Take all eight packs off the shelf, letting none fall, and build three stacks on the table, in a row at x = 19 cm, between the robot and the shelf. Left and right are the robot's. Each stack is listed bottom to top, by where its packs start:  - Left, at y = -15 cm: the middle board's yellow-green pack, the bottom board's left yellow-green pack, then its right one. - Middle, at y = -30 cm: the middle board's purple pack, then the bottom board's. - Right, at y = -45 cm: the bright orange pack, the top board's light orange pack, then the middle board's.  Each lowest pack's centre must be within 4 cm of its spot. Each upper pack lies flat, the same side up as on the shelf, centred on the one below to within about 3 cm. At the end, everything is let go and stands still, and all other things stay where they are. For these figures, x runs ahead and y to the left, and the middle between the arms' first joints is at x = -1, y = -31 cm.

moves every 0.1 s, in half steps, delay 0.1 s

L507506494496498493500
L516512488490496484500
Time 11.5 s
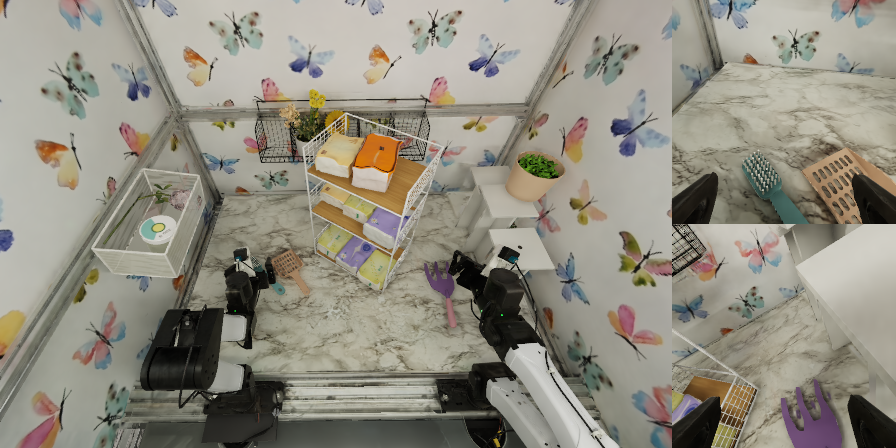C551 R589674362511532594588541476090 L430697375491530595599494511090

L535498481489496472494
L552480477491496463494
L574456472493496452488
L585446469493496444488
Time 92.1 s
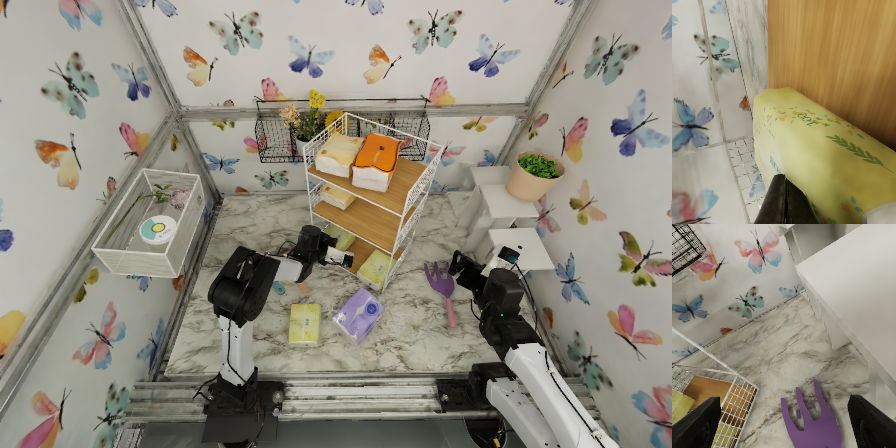C551 R589674362511532594588541476090 L495709402546550573475586457000

L470668427446502531500
L471668429446502531500
L473670428446502531500
L470666409447500529500
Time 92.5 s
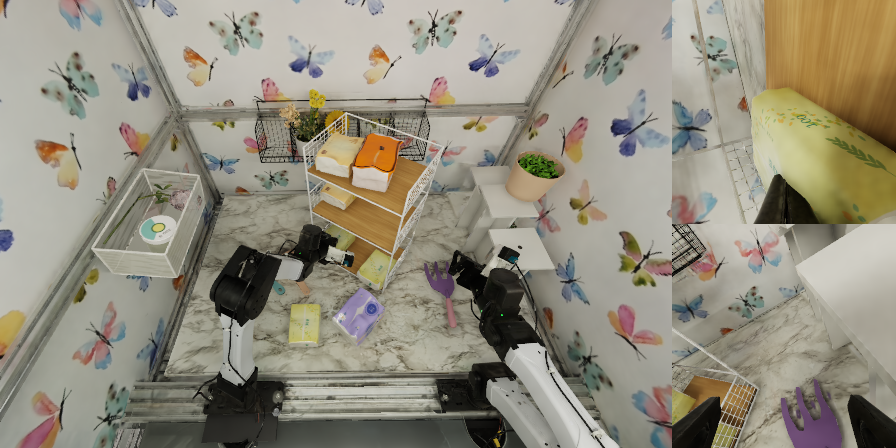C551 R589674362511532594588541476090 L495709403546551573474586457000

L466664393449498527500
L468662368449498527500
L468660349445500528500
L473656334443502528500
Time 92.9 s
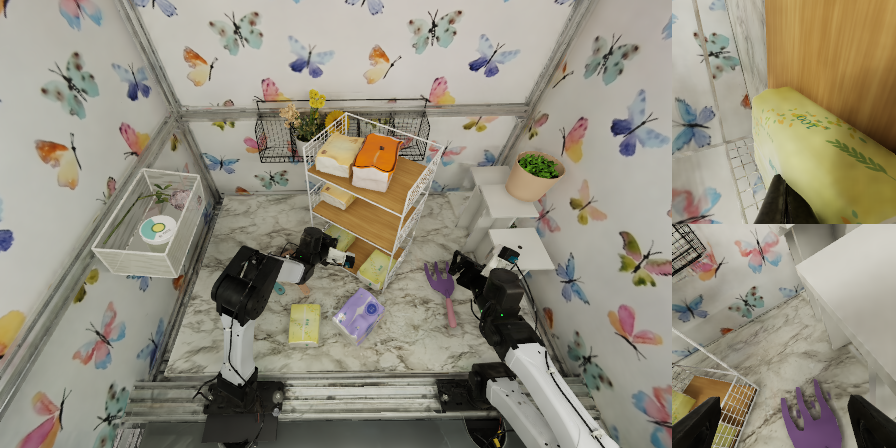C551 R589674362511532594588541476090 L495709400544548576475588459000

L477658327441506529500
L477664335439508529500
L475664345439510529500
L476652372443510528500
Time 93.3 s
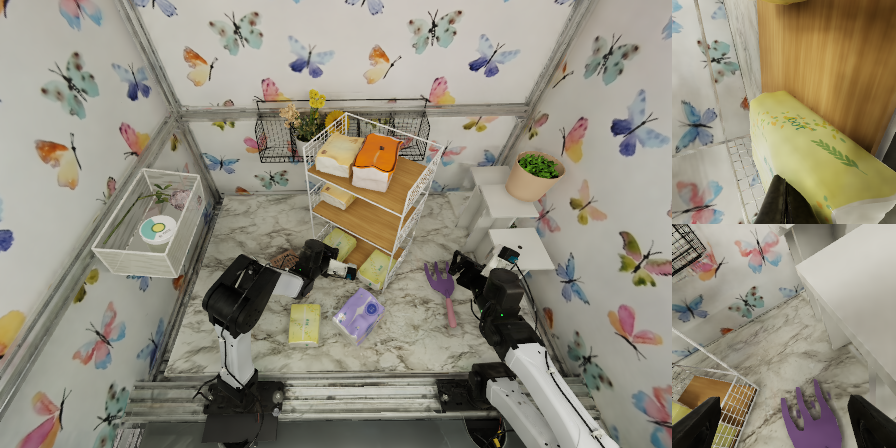C551 R589674362511532594588541476090 L496709390544548576474587459000

L479636394446508525500
L488600423457508518500
L497564443468508514500
L503528460481508507500
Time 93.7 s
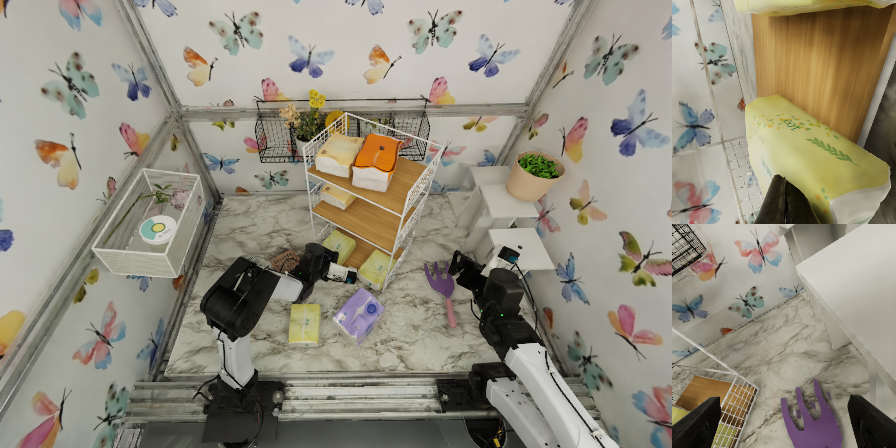C551 R589674362511532594588541476090 L496709388543550575474587457000

L510490481492506502500
L515472494501506498500
L520454506507506494500
L510470489503510497507
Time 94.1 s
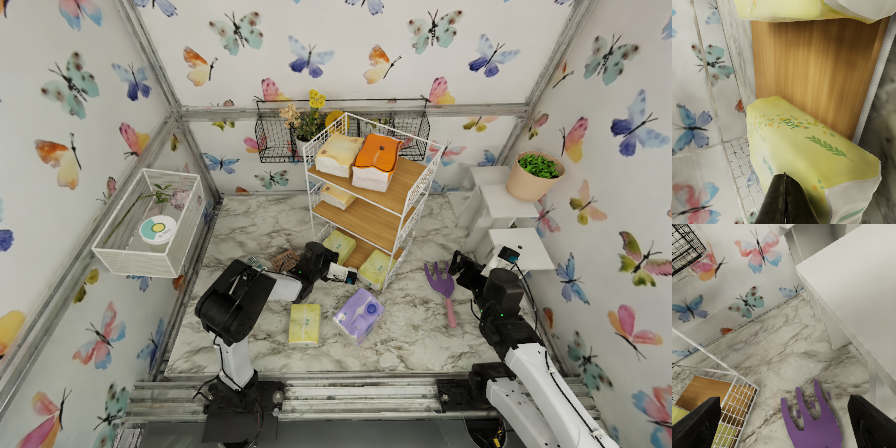C551 R589674362511532594588541476090 L496708387543551574473586456000

L499490469497516503507
L478502442487520507515
L460514417482522510512
L447500416484522510520
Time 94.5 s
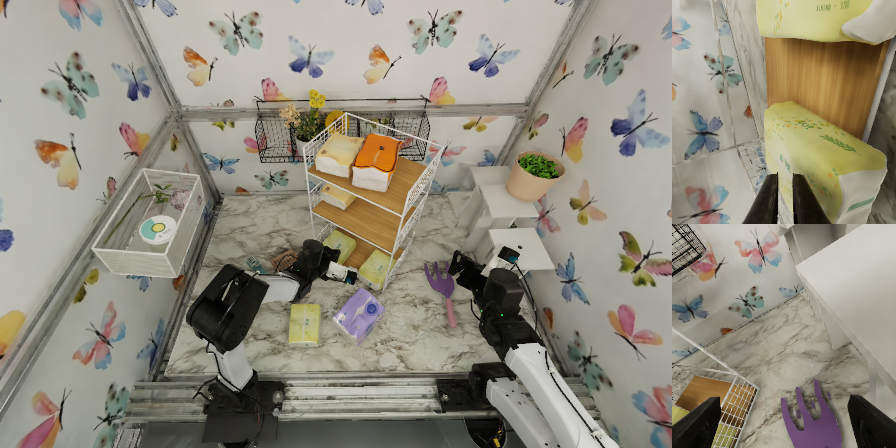C551 R589674362511532594588541476090 L495703382548552570470585457015

L445482427490520509514
L464484453499516504525
L479498472502512501518
L498544492500510502535
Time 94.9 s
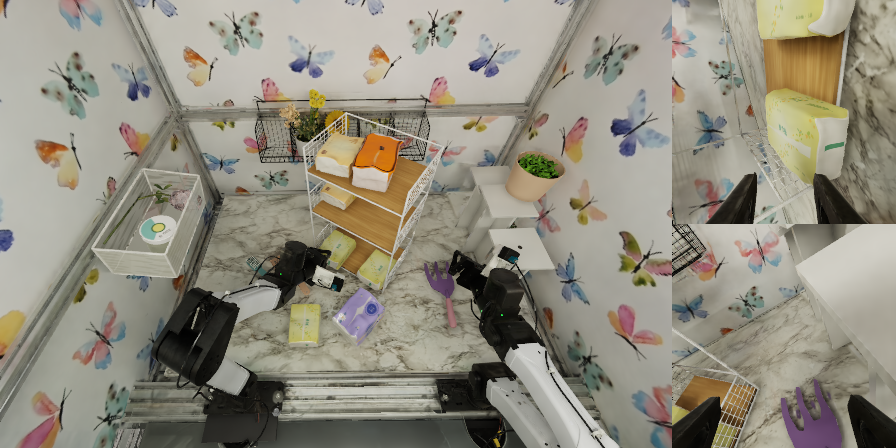C551 R589674362511532594588541476090 L488697376551552568468585459042

L510570508500506502526
L513578511497506503523
L511574502495504503511
L507540496499504502506
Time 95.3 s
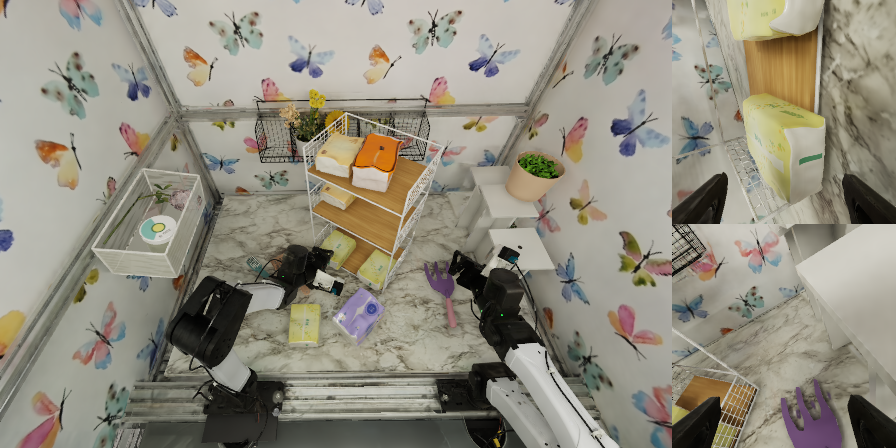C551 R589674362511532594588541476090 L489707377551556566466583456082

L505520497
L501514496
L501516494
L500518492
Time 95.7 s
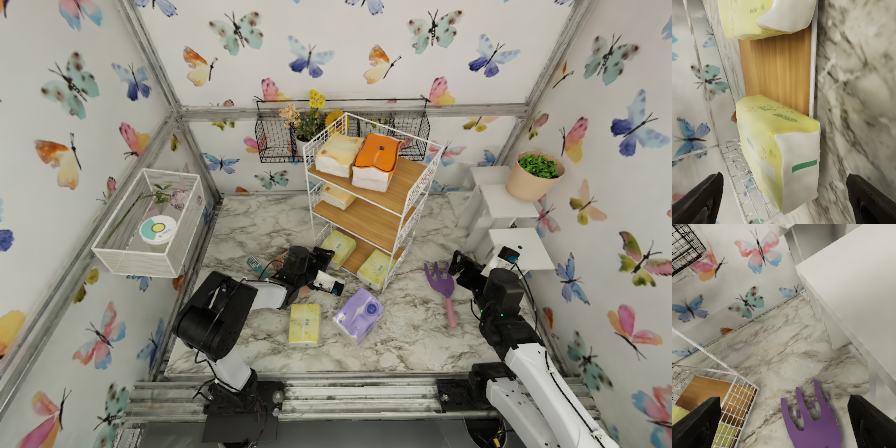C551 R589674362511532594588541476090 L489708378551555566466584457082

L498518492
L500518490
L500514492
L501506496
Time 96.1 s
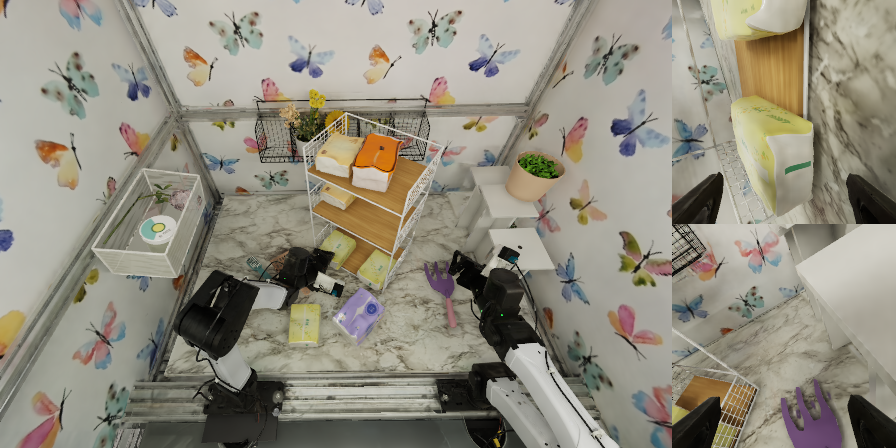C551 R589674362511532594588541476090 L489709377551555566465583457082

hold
hold
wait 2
L498498492498502499494
L496494484495502497494
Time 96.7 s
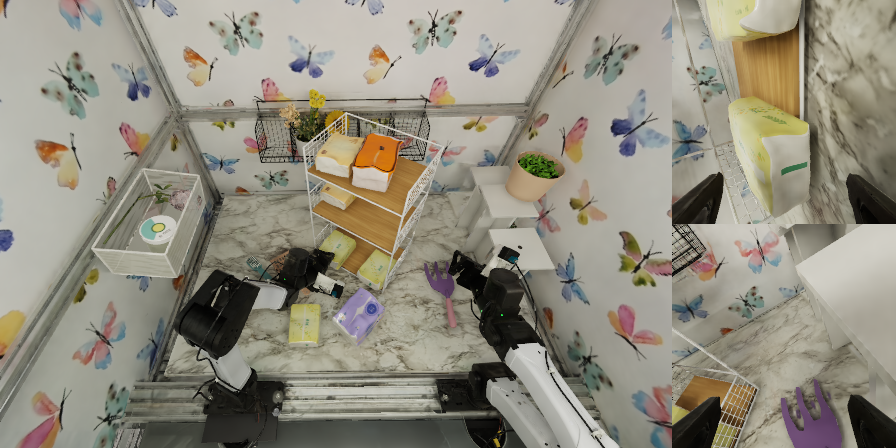C551 R589674362511532594588541476090 L489710377551555566465583457080

L497462486501502494488
L501426494509500487488
L501394514521500483488
L499386529526498479488
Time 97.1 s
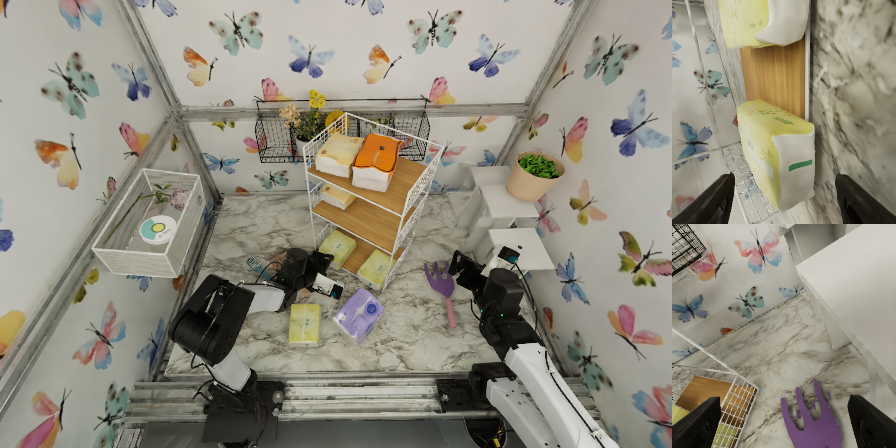C551 R589674362511532594588541476090 L490703376555551567467586461064

L495434548521498485488
L490464570520496487488
L513486587514494490488
L538502590510494491488
